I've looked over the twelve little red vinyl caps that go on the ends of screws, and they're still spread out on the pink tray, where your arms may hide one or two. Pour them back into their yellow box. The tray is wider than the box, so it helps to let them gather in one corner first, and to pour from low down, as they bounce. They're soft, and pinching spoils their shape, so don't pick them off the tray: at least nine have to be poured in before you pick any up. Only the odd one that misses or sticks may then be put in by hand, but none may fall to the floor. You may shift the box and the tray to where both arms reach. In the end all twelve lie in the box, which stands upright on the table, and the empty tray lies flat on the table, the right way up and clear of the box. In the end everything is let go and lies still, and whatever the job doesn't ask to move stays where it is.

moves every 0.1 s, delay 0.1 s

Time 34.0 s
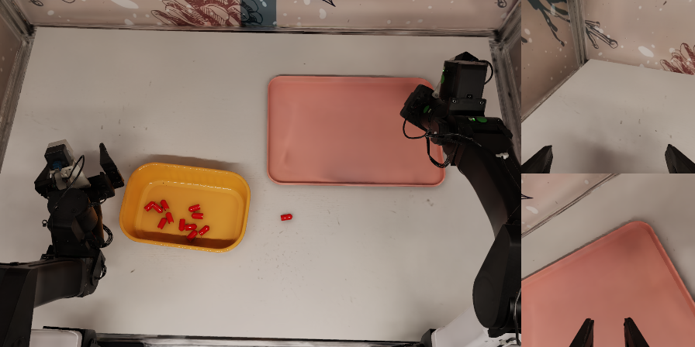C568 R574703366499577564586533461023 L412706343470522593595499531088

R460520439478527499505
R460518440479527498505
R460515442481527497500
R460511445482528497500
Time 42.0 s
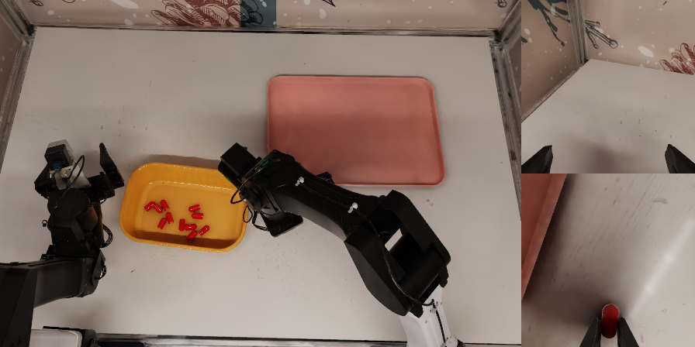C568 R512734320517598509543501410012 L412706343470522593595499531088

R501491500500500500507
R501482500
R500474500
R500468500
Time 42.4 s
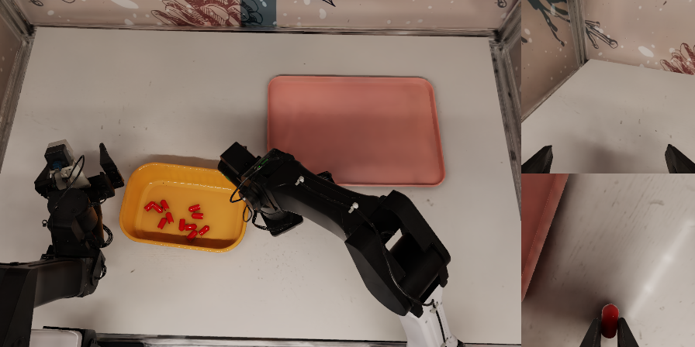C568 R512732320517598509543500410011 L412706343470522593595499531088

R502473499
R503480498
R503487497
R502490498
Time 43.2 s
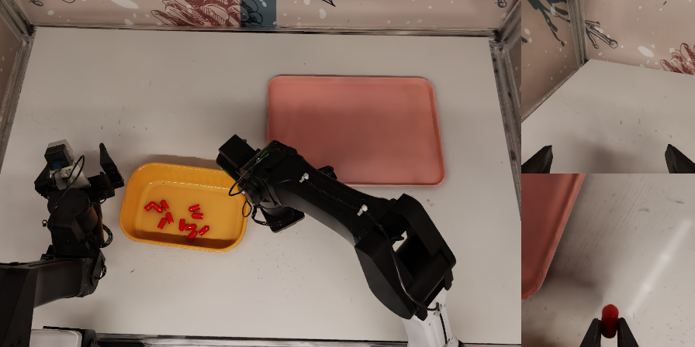C568 R512726320517598508543500410011 L412706343470522593595499531088

R500497500
hold
hold
R497486501501497501500
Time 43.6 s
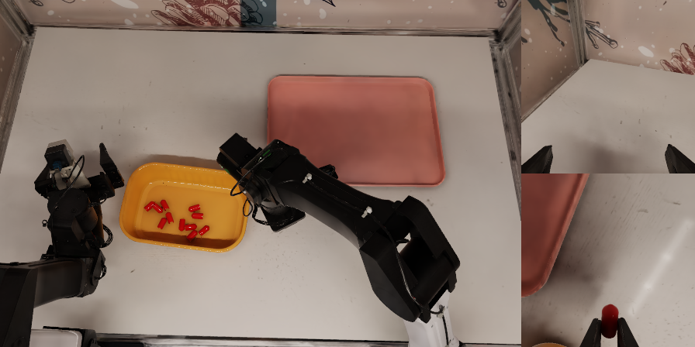C568 R512725320517598509543501410011 L412706343470522593595499531088

R495470501502495502500
R484454502505490504500
R474445502506487505500
R461454501507484505500
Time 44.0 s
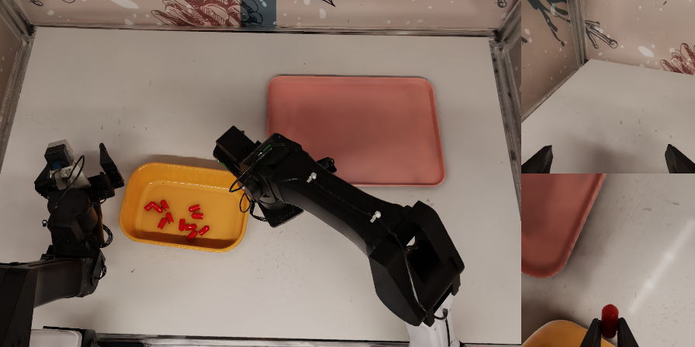C568 R508715321512598513547506412011 L412706343470522593595499531088

R454468501507483503500
R450497501506482501500
R448523504506483500500
R455554505505484499500
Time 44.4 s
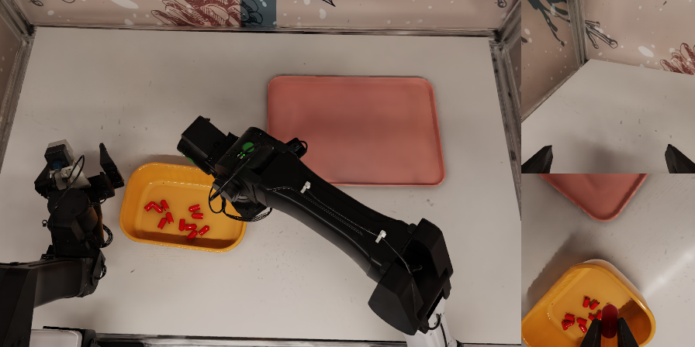C568 R492701321500597524560519422011 L412706343470522593595499531088

R459568509507485501500
R469572511508486503500
R476573513508488504500
R481552514508492504500
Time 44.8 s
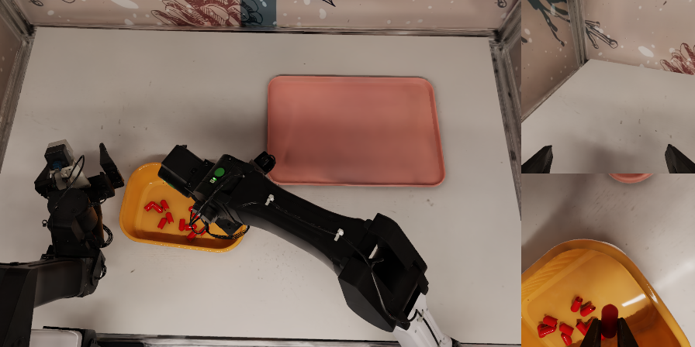C568 R483719320497597525571519433011 L412706343470522593595499531088

R483530514507495504500
R486514512506497504500
R491510509504498502500
R496512506503499500500
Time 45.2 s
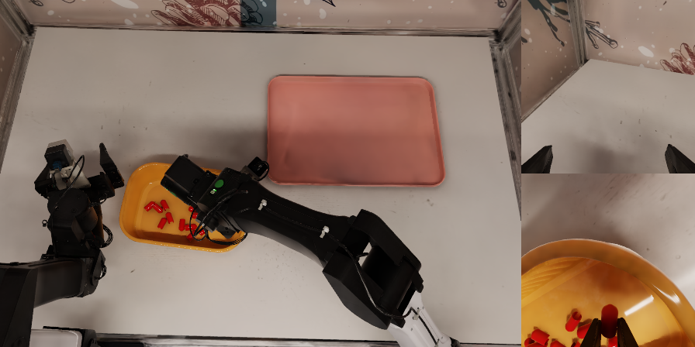C568 R480726322492595529573525437011 L412706343470522593595499531088

R498512504
R500513503
R501512501
R501508500
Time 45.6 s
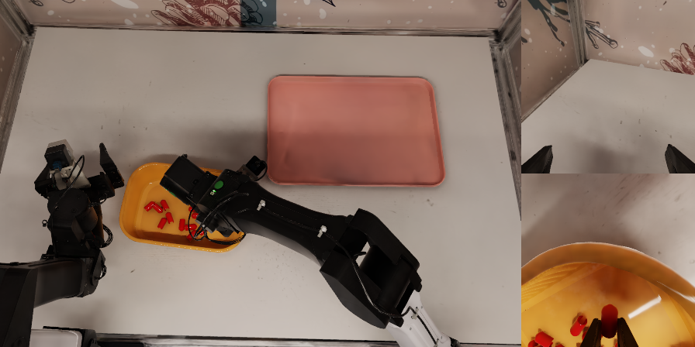C568 R479728323491595531574527438011 L412706343470522593595499531088

R500503500
hold
hold
R500499499500500500515
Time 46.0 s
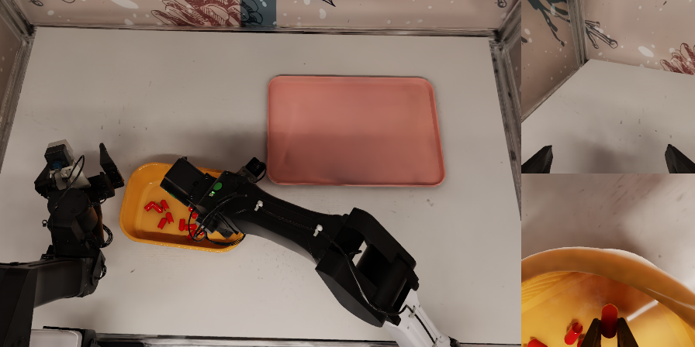C568 R479730323492595531574526438011 L412706343470522593595499531088

R500499500500500500515
R500499499500500500510
hold
hold
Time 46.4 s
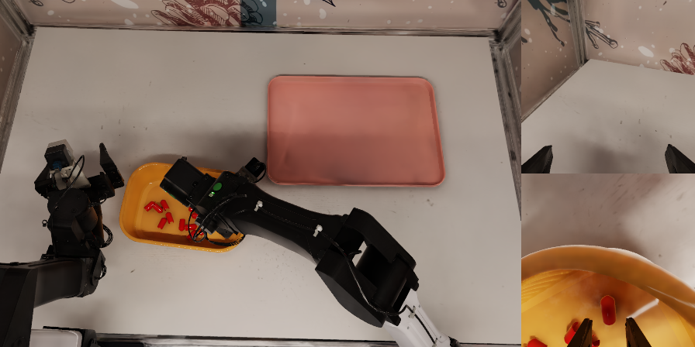C568 R479730323492595531574526438025 L412706343470522593595499531088

hold
R501483500
R501468500
R500447501
R498430502
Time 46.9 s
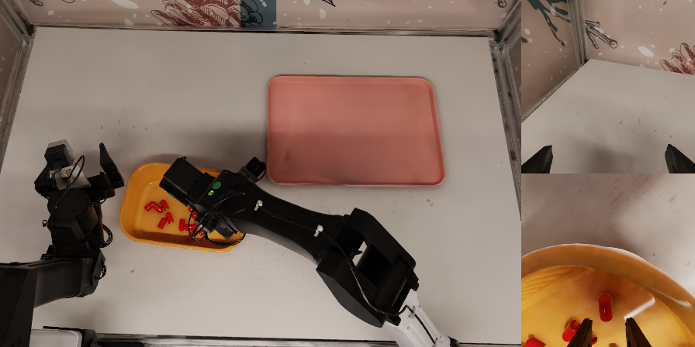C568 R479727323494595530575524438025 L412706343470522593595499531088

R500426500
R505429497
R509450495
R510469494
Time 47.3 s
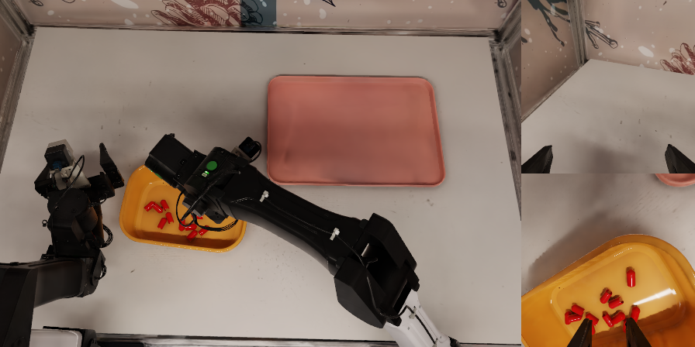C568 R476709325491594532574528438025 L412706343470522593595499531088

R510483494
R506486496
R502484498
R501484500
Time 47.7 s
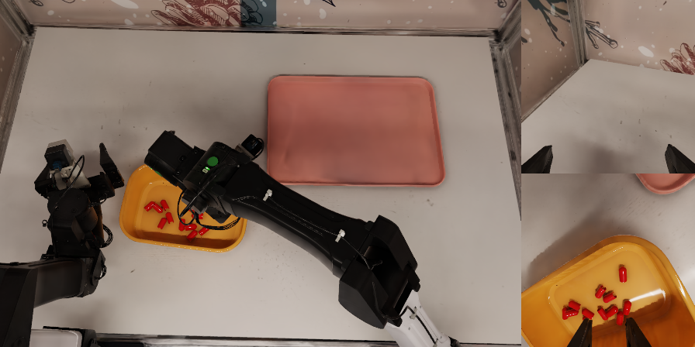C568 R479707323494595530575524438025 L412706343470522593595499531088

R500484500501500503500
R499485501501500503500
R499490501
R499496501
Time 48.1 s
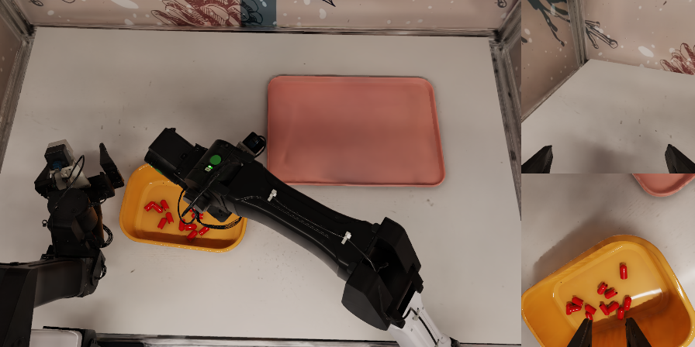C568 R479703323493595531574526438025 L412706343470522593595499531088

R500502500
R500504500
R499503500
R499503500
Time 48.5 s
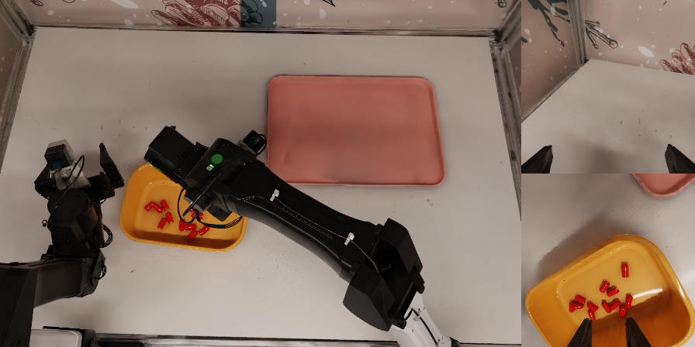C568 R479702323492595531574526438025 L412706343470522593595499531088

R499503500
R499503500
R499503500
R500503500
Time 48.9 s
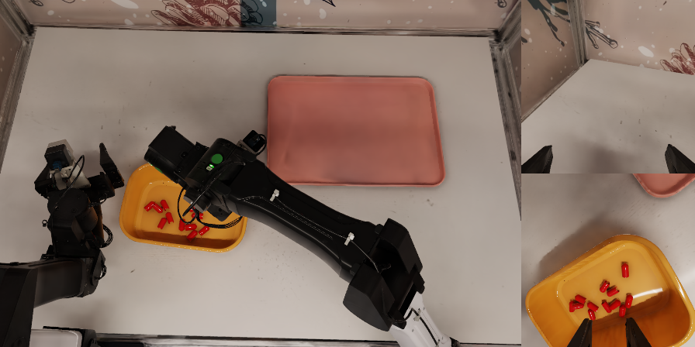C568 R479702323492595531574526438025 L412706343470522593595499531088

R500503500
R500503500
R500503500
R500503501
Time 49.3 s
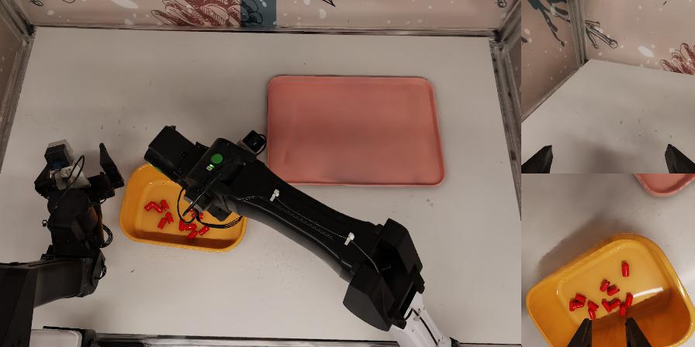C568 R479702323492595531574526438025 L412706343470522593595499531088

R500503501
R500503500
R500503500
R500503500
